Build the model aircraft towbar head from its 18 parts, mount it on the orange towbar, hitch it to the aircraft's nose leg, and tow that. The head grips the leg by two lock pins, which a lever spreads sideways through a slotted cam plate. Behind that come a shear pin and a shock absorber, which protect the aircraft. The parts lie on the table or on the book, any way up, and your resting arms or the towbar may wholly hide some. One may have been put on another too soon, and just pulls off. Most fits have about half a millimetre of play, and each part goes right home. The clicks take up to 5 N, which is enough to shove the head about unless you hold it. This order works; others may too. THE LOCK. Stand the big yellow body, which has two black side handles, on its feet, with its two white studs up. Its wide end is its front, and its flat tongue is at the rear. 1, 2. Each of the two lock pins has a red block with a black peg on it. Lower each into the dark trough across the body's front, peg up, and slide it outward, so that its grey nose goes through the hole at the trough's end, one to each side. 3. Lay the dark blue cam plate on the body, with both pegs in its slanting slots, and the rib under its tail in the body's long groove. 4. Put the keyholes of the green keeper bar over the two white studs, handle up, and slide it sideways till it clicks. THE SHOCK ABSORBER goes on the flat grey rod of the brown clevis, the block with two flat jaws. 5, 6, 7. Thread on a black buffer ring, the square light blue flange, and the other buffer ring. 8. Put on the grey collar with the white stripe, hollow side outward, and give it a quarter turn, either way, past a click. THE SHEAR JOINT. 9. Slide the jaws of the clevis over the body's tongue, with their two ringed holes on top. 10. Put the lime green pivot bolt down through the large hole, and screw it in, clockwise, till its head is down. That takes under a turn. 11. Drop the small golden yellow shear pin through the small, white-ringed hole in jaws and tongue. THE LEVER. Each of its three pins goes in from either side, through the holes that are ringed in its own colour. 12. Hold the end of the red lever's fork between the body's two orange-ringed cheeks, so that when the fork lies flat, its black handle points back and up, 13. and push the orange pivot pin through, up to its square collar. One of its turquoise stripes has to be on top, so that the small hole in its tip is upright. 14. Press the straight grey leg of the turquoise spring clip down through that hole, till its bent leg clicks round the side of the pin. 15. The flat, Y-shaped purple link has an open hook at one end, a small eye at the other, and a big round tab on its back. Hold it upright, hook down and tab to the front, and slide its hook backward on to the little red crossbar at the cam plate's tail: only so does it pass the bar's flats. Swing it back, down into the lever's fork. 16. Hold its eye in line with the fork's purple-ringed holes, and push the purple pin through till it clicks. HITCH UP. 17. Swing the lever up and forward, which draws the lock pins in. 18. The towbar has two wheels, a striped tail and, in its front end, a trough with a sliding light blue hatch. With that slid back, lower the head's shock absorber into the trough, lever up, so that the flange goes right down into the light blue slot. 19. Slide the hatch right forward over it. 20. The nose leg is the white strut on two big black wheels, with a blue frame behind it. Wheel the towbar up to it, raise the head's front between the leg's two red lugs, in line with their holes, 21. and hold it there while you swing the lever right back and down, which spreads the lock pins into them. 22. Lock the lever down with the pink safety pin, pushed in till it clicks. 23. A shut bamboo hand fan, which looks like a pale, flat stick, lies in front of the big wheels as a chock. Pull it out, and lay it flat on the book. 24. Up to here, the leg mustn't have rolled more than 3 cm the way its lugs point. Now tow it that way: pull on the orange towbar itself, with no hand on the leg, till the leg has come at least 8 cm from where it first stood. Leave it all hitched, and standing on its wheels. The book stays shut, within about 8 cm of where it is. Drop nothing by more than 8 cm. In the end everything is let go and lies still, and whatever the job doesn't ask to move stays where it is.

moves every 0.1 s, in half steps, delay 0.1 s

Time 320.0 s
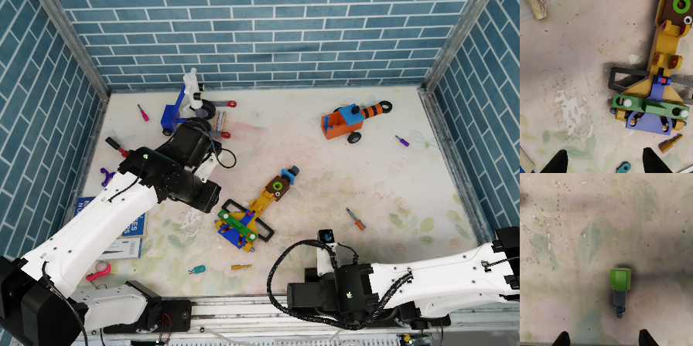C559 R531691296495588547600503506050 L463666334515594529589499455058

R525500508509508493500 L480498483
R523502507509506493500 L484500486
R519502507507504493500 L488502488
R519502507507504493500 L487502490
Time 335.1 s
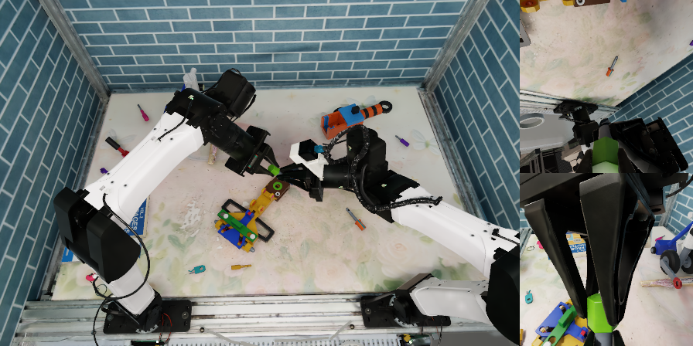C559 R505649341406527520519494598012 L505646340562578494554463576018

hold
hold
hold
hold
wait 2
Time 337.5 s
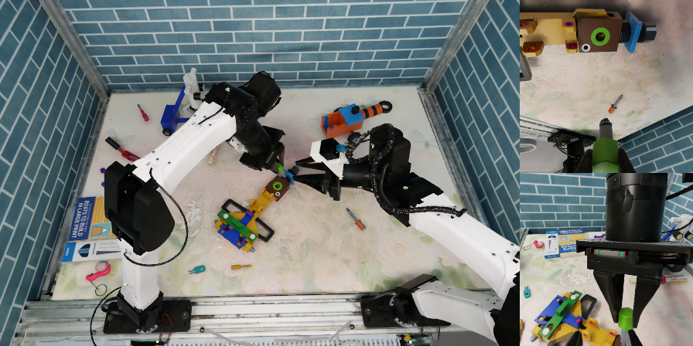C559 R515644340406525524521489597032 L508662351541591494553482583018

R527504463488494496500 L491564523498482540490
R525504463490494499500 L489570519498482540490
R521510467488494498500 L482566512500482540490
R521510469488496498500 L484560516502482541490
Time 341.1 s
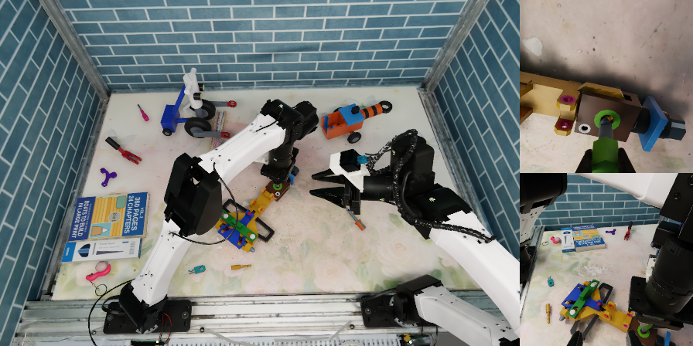C559 R523643331406528520519494598032 L508686357498600500541501591018

L501508508
L499508510
L499508510
L496508512
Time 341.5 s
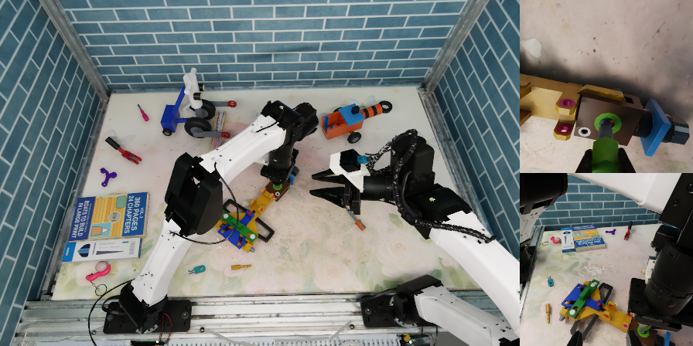C559 R523643331406528520519494598032 L508687357498600499542501591018

L496510514
L494510513
L494510515
L494510515
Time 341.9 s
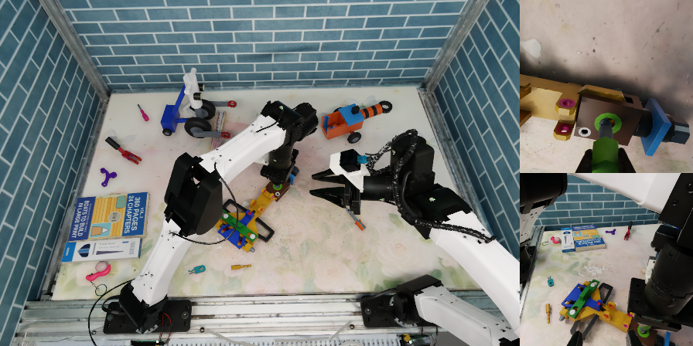C559 R523643331406528520519494598032 L508687357498600500542501591018

L494510515
L494510515
L494510515
L494510515
L494510515
L494510515
L494510515
L494504515501500494490
L494500515499500494490
L494498515499500494490
L494498517
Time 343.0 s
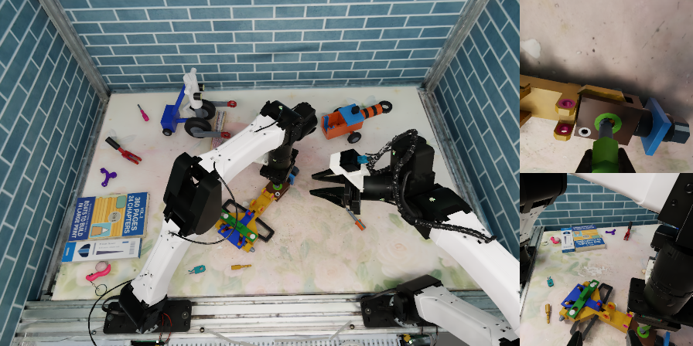C559 R523642331406528520519494598032 L508687357499600499543501590018

L494498517
L494498517
L494498517
L494498517
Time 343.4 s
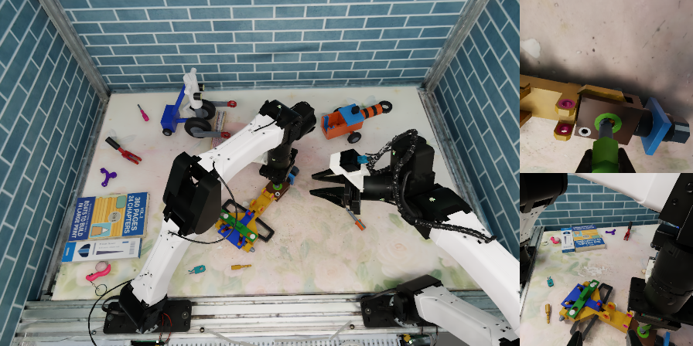C559 R523642331406528520519494598032 L507687358500600498543502590018

L496500516
L501500510
L503500505
L506498503
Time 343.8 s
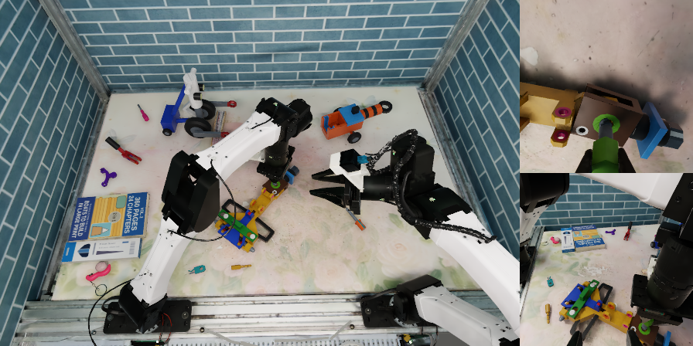C559 R523642331406528520519494598032 L506687359500600498542501591018

L506500503
L504500501
hold
hold
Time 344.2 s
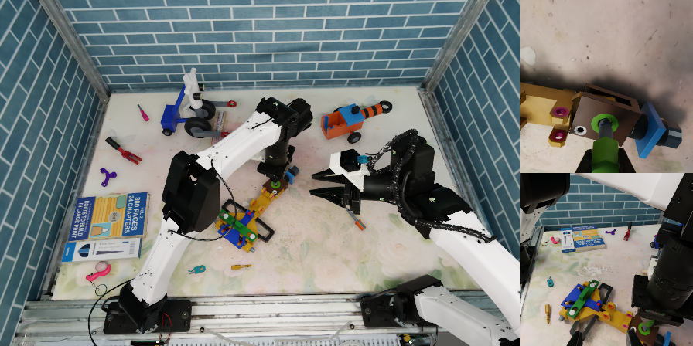C559 R523642331406528520519494598032 L507687360501600499542501591018

L507500495
L509500491
L511500491
L509498491
L509500493
L509500491
L509502491
L509502491
L509504491
L509506491
L507508493
L505510497
L505510497
L505510495
L505510495
L505510495
L505510495
L505510495
L505510495
L505510495
L507502493
L512496490
L510496489
L510494489
L510494489
L510496489500500498490
L510496489
L510496489
L510496489
L505496491
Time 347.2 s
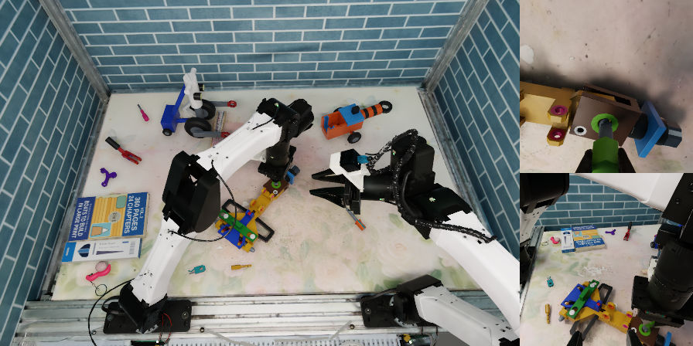C559 R523642331406528520519494598032 L507687359500600500542500591018

L503496492
L501496494
L501496494
L501496494
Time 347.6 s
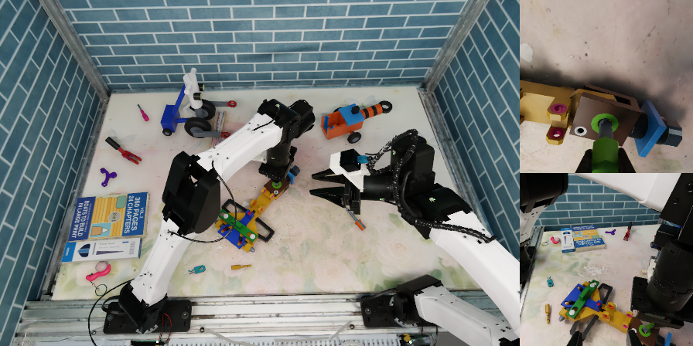C559 R523642331406528520519494598032 L507687359501600501542499591018

L501496494
L501496494
L501496496
L501496496
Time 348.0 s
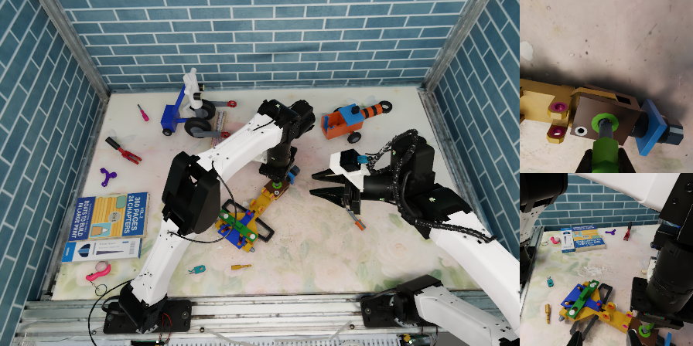C559 R523642331406528520519494598032 L508687359501600500542499591018

L498496498
L496496501
L491496505
L491496507
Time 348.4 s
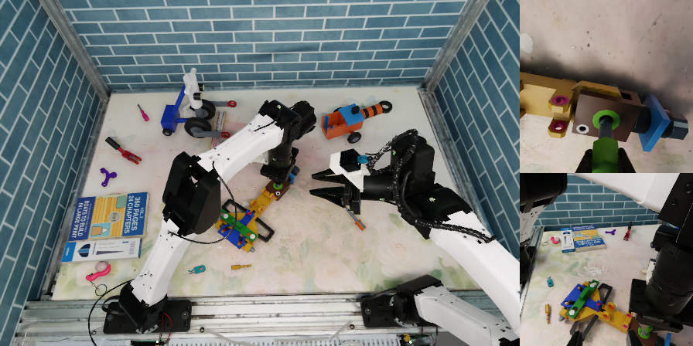C559 R523642331406528520519494598032 L509687358502600498543500590018

L493496507
L493496505
L495496503
L497496504
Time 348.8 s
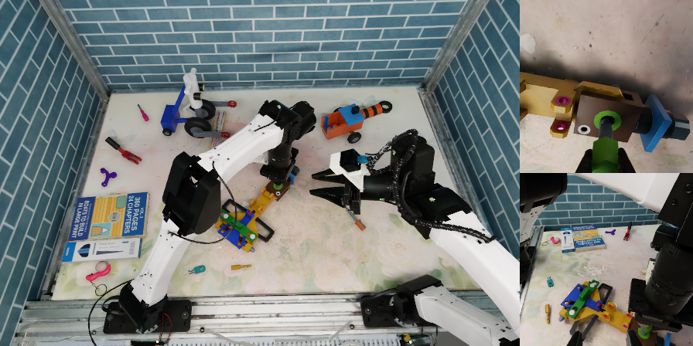C559 R523642331406528520519494598032 L508687357502600498543501590018

L497496504
L497496504
L499496504
L499496504
L501496504
L502496502
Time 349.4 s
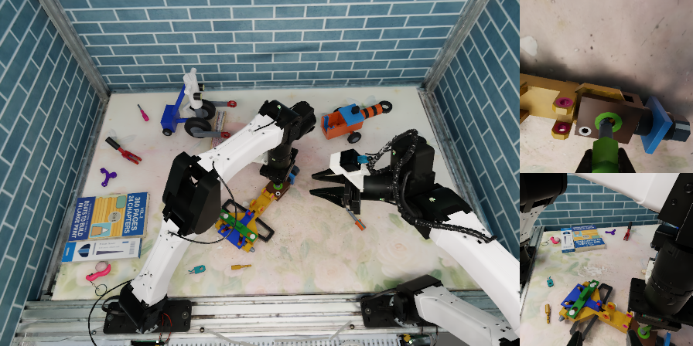C559 R523642331406528520519494598032 L508687357501600499543501590018

L499494504
L495492505
L495492505
L495492505
L495494507
L495494507
L495496509
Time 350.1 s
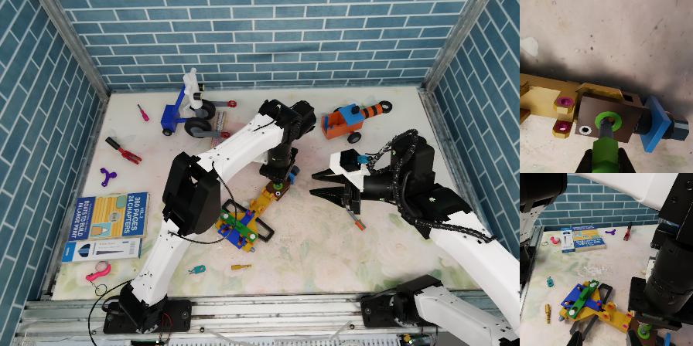C559 R523642331406528520519494598032 L508686358501600499543501590018

L493496509
L495496509
L495498507
L497498506
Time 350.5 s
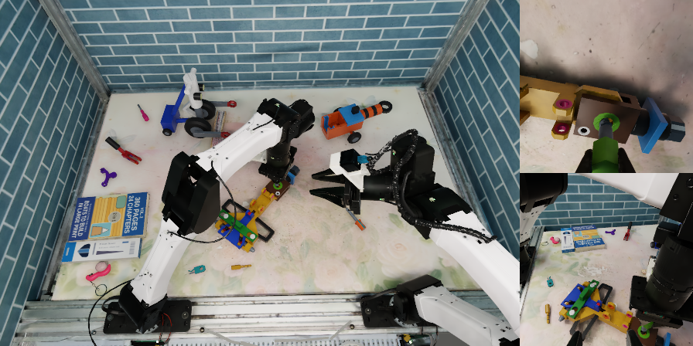C559 R523642331406528520519494598032 L508686358501600499543500591018

L497500504
L497500504
L497500504
L497500504
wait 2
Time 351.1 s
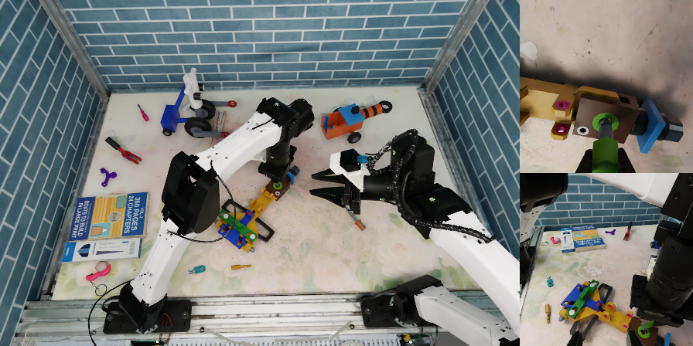C559 R523642331406528520519494598032 L507686359501600499543500590018

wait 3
L502504500500498498490
L502506500
L502508500
L502510498
L502512498
L502514498
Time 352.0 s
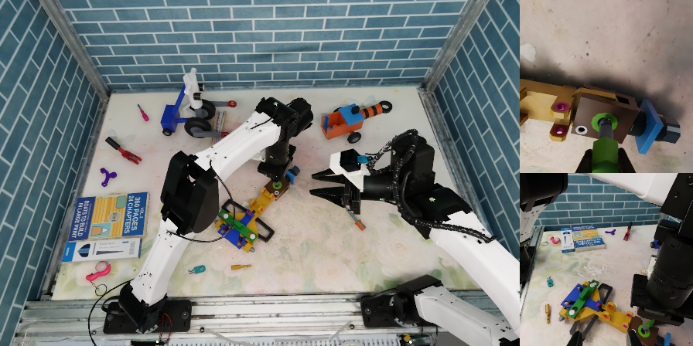C559 R523642331406528520519494598032 L507686359502600500543499590018

L502516498
L500518498
L500520500
L500522498
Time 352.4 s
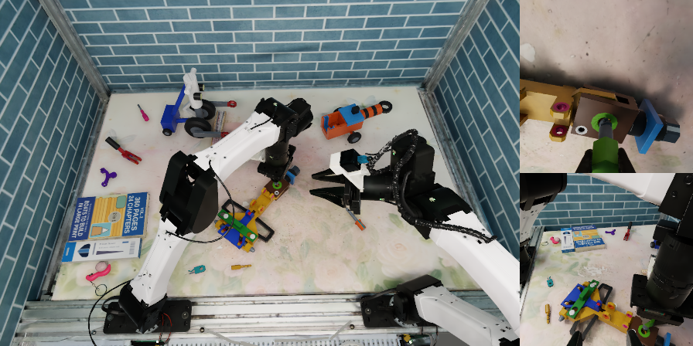C559 R523642331406528520519494598032 L507686359502600500543499590018

L500524498
L500522500
L500518500
L502516498
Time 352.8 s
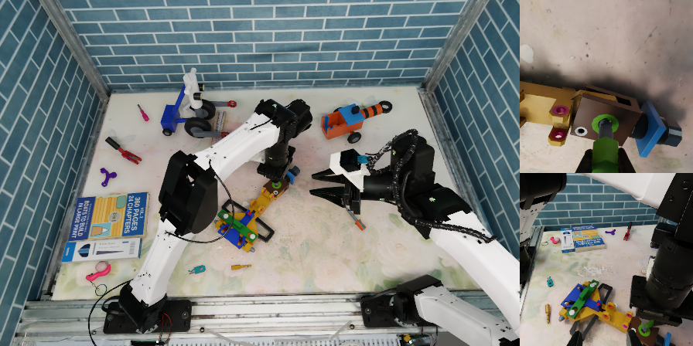C559 R523642331406528520519494598032 L507687359502600500543499590018

L502514498
L502514498
L502514500
L502514498
L502514498
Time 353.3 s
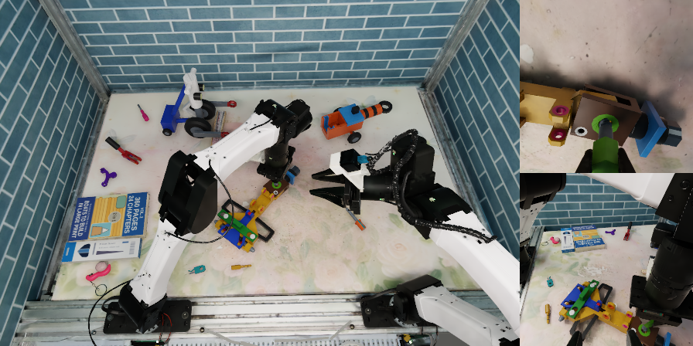C559 R523642331406528520519494598032 L507687359503600500543499590018

L506504497
L511494493497502504490
L511494493
L509496493
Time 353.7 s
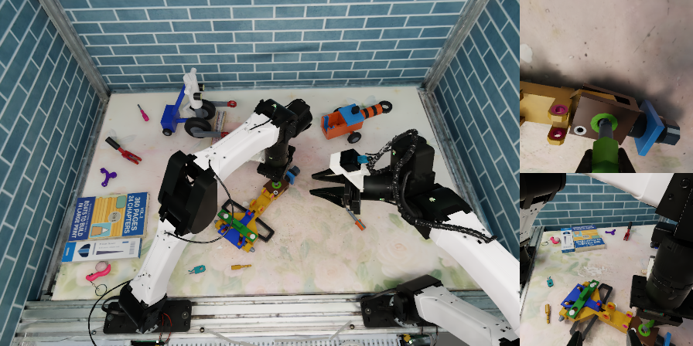C559 R523642331406528520519494598032 L508685360504600501543497590018

L502506488495500505490
L498510488495500505490
L500510488495500505490
L500510488495500505490
L499510490495500505490
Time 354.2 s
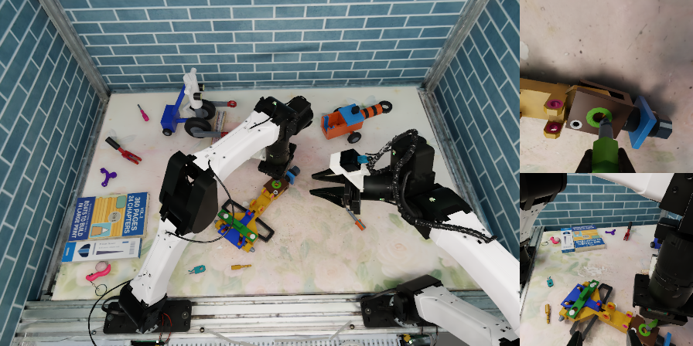C559 R523642331406528520519494598032 L507686360503600501542498591018

L501508492
L503502494
L502496498
L502494502
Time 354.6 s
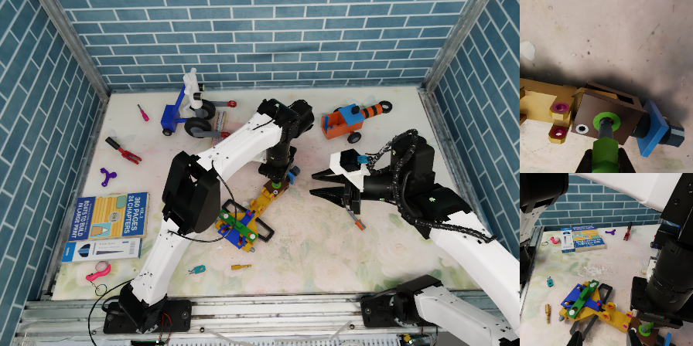C559 R523642331406528520519494598032 L508687359501600499542501591018

L500494502
L500494502
hold
hold
